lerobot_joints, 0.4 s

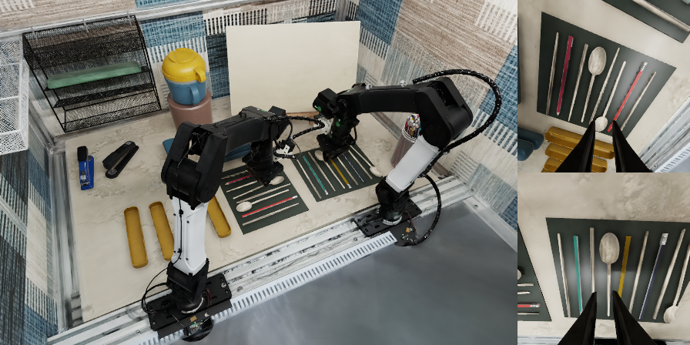R joints 16 78 48 -51 2 16, 239 -244 59, 14 2 -99, -2 -100 -2, 23. L joints -55 105 83 -60 -2 16, 214 3 85, 8 -8 -99, -94 -32 -5, 22. Camera -382 294 851, 61 -28 -74, -42 -91 0
{"right_j1.pos": 15.7, "right_j2.pos": 78.0, "right_j3.pos": 48.3, "right_j4.pos": -51.1, "right_j5.pos": 1.7, "right_j6.pos": 16.2, "right_grip.pos": 25, "left_j1.pos": -55.2, "left_j2.pos": 105.2, "left_j3.pos": 82.7, "left_j4.pos": -60.3, "left_j5.pos": -1.8, "left_j6.pos": 15.9, "left_grip.pos": 24}

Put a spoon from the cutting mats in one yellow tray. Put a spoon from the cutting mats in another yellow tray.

{"right_j1.pos": 14.9, "right_j2.pos": 79.9, "right_j3.pos": 45.0, "right_j4.pos": -46.7, "right_j5.pos": 1.5, "right_j6.pos": 14.9, "right_grip.pos": 23, "left_j1.pos": -54.7, "left_j2.pos": 106.6, "left_j3.pos": 78.1, "left_j4.pos": -55.2, "left_j5.pos": 0.4, "left_j6.pos": 32.8, "left_grip.pos": 23}
